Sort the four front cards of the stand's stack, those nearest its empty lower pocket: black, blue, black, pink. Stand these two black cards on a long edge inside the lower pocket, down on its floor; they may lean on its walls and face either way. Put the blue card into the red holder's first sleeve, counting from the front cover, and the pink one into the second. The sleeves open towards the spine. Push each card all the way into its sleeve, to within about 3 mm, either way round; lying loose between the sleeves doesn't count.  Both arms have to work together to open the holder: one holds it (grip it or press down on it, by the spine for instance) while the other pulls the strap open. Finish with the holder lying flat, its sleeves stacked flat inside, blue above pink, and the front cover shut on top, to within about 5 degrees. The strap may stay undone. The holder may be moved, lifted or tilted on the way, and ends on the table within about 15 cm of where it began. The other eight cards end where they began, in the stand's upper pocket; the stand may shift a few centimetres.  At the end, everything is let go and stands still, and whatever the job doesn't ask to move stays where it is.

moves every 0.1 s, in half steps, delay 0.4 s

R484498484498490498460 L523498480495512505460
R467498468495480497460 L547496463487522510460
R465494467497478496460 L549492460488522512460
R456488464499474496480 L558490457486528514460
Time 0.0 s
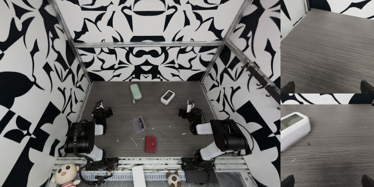C551 R591708380504544590600497497091 L423707378477543587596495528091

R448490461497470496490 L561502448482530517460
R454492464495472497500 L551510450482528515477
R452492463495470497500 L555510447480530517500
R449496457495468495500 L559512445479530521500
R454502460493472495500 L555512449483528519500
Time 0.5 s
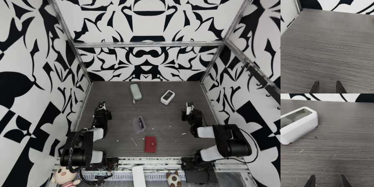C551 R587708374497546589600496506033 L431704372484546587598501517014

R451502457493470495500 L553512446483528521500
R451500455493470495500 L548514440481526525500
R455502458493472497500 L541512447485522522500
R453500456493470497500 L543510447485524524500
R451504453491468495500 L542512443484524527500
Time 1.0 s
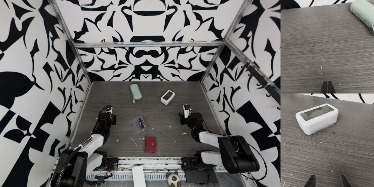C551 R579706367483548586597494522033 L444702363499551586599510496000

R455504456491472495500 L535510450487520524500
R453504452491472495500 L539500450491520524500
R452508448491470495500 L541494451494522525500
R459506456491472495500 L537490460495518523500
R459504454491472495500 L537480462499518522500
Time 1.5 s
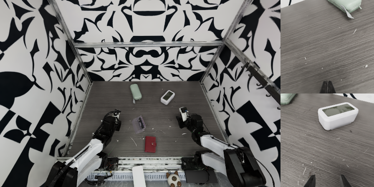C551 R571705360470550581592493538033 L456703353509558581594521474000

R454504450491470495500 L541476462502520524500
R457498456493472497500 L535476466503518520500
R455494456495472497500 L537476466503518522500
R455494454493470497500 L541476464503518522500
R458492460495474497500 L538474468505514519500
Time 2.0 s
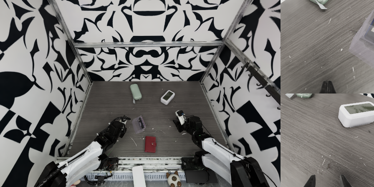C551 R563705352459554573584493553033 L466704343516564575584531456000

R458486460495472497500 L540476468507514519500
R452482461498470498500 L541478464507516521500
R457478468500474500500 L536478470507514517500
R456478464500472500500 L542472470508516515500
R454478460498472498500 L545472465510516515500
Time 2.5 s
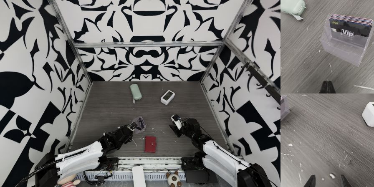C551 R555706343448559562574493567033 L478702334523566571568542440000

R457476466500474500500 L542474470510514513500
R454476464498474500500 L546474467512516514500
R454478460498472500500 L548474467513518516500
R459478466500474500500 L542474471512516514500
R456478464498474500500 L548474469512518512500
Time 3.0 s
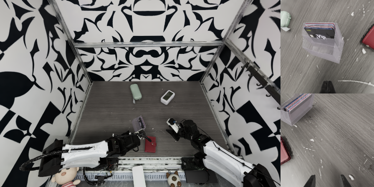C551 R547706335440562551561494579033 L488702324526569568549551429000

R454480460498472498500 L550474466514522514500
R456478464498474500500 L546476469514520514500
R456482464498474500500 L552476466516522514500
R454484460498472500500 L555476464518524515500
R456482464498474500500 L548478469516522514500
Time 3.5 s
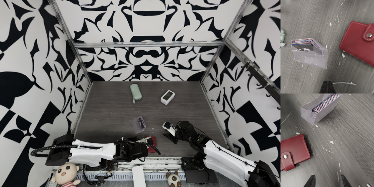C551 R540705328434564539547495588033 L498700316530569566532558425000

R457480466498476500500 L548478471516522514500
R461480469498478502500 L543478475518520512500
R461480469498478502500 L544478471518520512500
R466482477498482502500 L537480478516516510500
R471488482501482504500 L530486485515514506500
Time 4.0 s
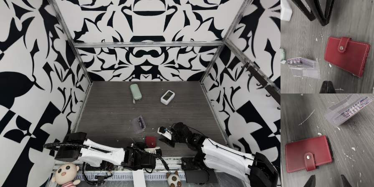C551 R532705320430567525532497595033 L509700307535569564512564424000

R478492487501484504500 L525492492513512506500
R478494491501484506500 L523496493513512504500
R478492491501484506500 L523496495512510502500
R479490493503484508500 L523494493512510500500
R479490493503486508500 L521494495510508501500
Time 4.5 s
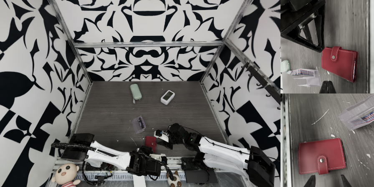C551 R528706315430569516522500598033 L516699301538568563497569428000

R477490495503486508500 L519498495510508501500
R481492495503488508500 L516496498510506501500
R483488496503490508500 L514494498508504499500
R483484496503492508500 L508492501508502499500
R485486496503492506500 L507490503508500497500
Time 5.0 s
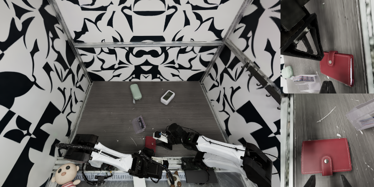C551 R526708313430570510515501599033 L518701299540567563489571431000

R488486498501494506500 L505490503506500497500
R488486498501494506500 L503492504506500499500
R488484500501496506500 L503494504
R490486501503496506500 L502496502
R492488501
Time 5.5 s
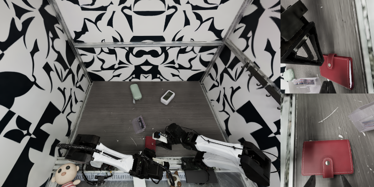C551 R526709313429570508513501599033 L520702299542566563487572432000

R496494501
R498496500 L502496500
L502496500
hold
hold
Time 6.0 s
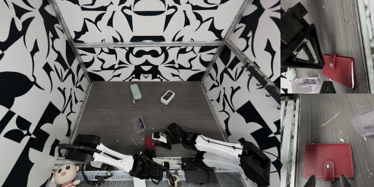C551 R524707312427568507510501599033 L520701299541564564487574434000

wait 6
R494514503
R490524503
R488534504
R494532501
R498530500500502498506
R500530502498502498506
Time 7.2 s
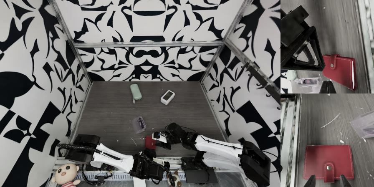C551 R523707313426567507509500600033 L520701299542564564487574434000

R502534502
R504538499497504494500
R504536499
R502534500
R506530501497504496500
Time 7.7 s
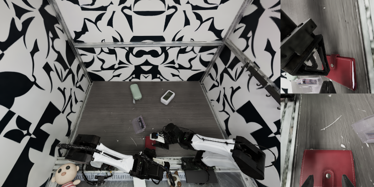C551 R520710313426566506508499600038 L520701299542564564487574434000

R508524499497504496500
R510520499497504496500
R512520498497504496500
R514522496495504495500
R514524496495504495500
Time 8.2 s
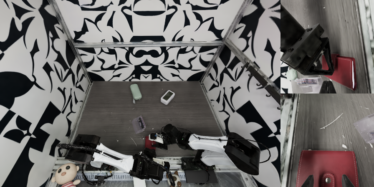C551 R519713313426567506507499600038 L520701299542564564487574434000

R512520498495504495500
R508512501497504496500
R504504501
hold
hold
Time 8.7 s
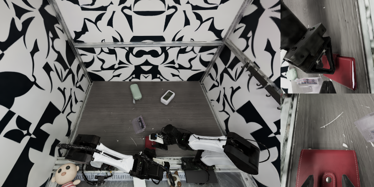C551 R520714313426567506507500600038 L520701299542564564487574434000

hold
hold
hold
R498504500
R498510500
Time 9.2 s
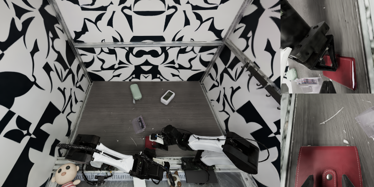C551 R520716313427568506509500600038 L520701299542564564487574434000

R498514500
R498518502
R496516503
R494514503
R496508503
R496502503
hold
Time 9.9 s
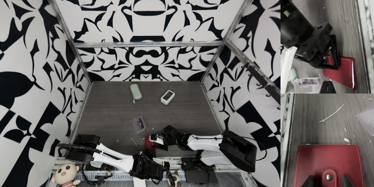C551 R521718313427568506509500600038 L520701299542564564487574434000

hold
hold
hold
hold
hold
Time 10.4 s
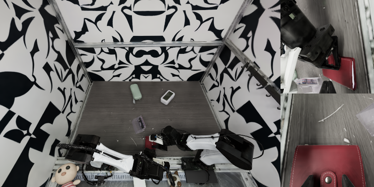C551 R520719313427568507509500600038 L520701299542564564487574434000

R500502500500500498476
R500502500500500500476
R500502500500500500488
R500500500500502500494
R500500500500500498494
R502502500500500498494
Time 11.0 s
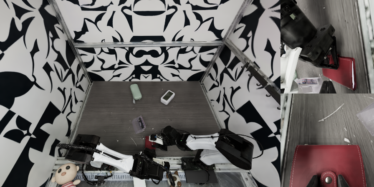C551 R520719313427568506509500600024 L520701299542564564487574434000

R502502500500500498504
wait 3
R502498500
R502496500
R516496512500488498500 L510506513
R528496524500474498500 L518512528
R539496531500462500500 L528518536
R538496525500452500500 L533524544
R536496511498444502500 L534530539
R539494506499440504500 L536530539
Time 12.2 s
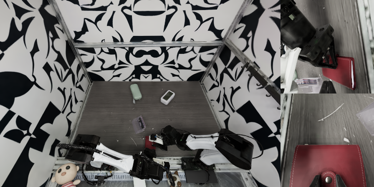C551 R521719315427568506508500600021 L521701299542565564486574434000

R541494502497440505500 L536528539
R544494499497440505500 L538526539500502498500
R532494485495454507500 L530520526
R532494481495458507500 L532516522
R530494481493462505500 L530514522
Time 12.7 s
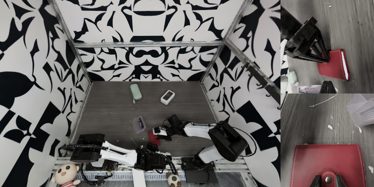C551 R529719326429570491487500599021 L525704308541565565487574434000

R529494490492466503500 L528516526
R523494489492474503500 L523514521
R517494481494482503500 L520514515
R511494480492490503500 L520512513
R509494480492494503500 L519514517
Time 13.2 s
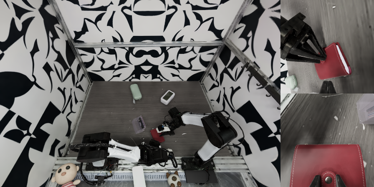C551 R534719330433570475464499593021 L529707314541565564487574434000

R506494485490496501500 L519516519
R506494485490498501500 L519516519
R504494485490498501500 L518516515
R502494490492500501500 L514514510
R499494492494500503500 L511512506
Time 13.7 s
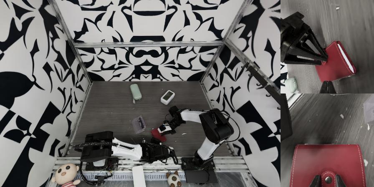C551 R536719330435569470455497589021 L531708316541565564487574434000

R497494496 L509510505
R498494498 L507510505
R496496501 L507510507
R496496501 L505510505
R496498503 L505506503
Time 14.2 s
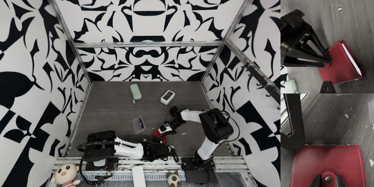C551 R537719328436569467454500589021 L533708318542565564487574434000

hold
hold
hold
hold
hold
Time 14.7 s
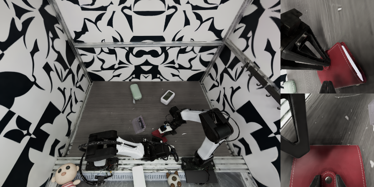C551 R537718328435568466455501589021 L533710319542565564487574434000

hold
L505514509500498500500
L511526517
L513534520500496500500
L510520513
L509512505
L506510499
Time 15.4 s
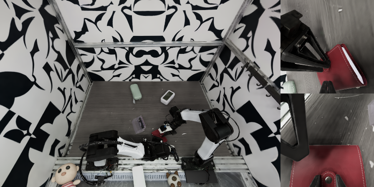C551 R537718328434567466455501589021 L534711320542565564488574434000

L504516497
L499516496
L495518495
L493520495
L489526494
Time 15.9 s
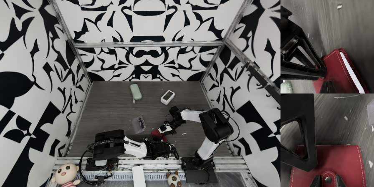C551 R537718328434567466455500589021 L536715322541564565489574434000

L487528492
L485524492
L485520492
L485518492
L483518492
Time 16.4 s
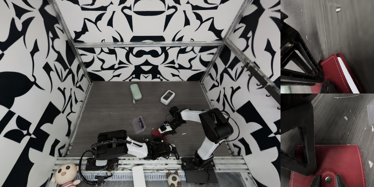C551 R537718328434567466455500589021 L537717322542564565490574434000

L483518492
L482518490
L483518492499500506500
L481518495499500508500
L481518495499500508500
